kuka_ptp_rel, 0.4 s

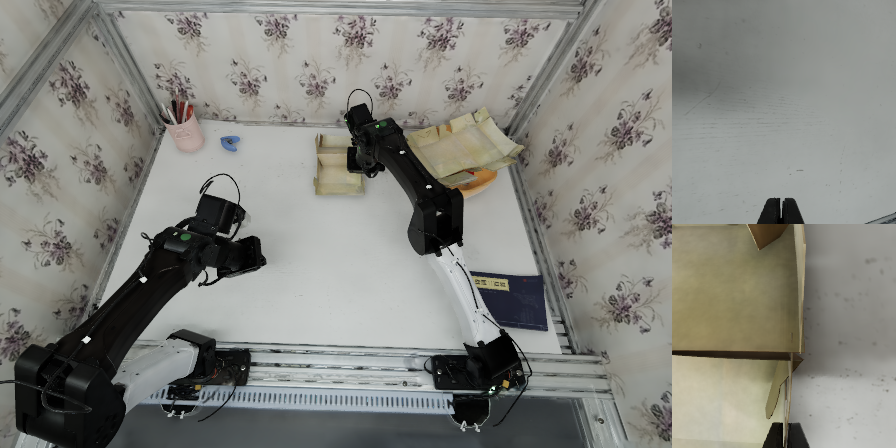R joints 25 160 156 -68 8 25, 540 -57 44, 37 4 -93, 1 -100 -4, 2. L joints -16 62 42 -47 19 -29, 211 183 110, 28 -40 -87, 9 -89 44, 0. Camera -118 15 832, 51 0 -86, 2 -100 1

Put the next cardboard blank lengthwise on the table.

R: PTP_REL {A1 0.27, A2 -3.17, A3 -3.01, A4 -0.38, A5 0.10, A6 0.27}
R: GRIP(25.6)
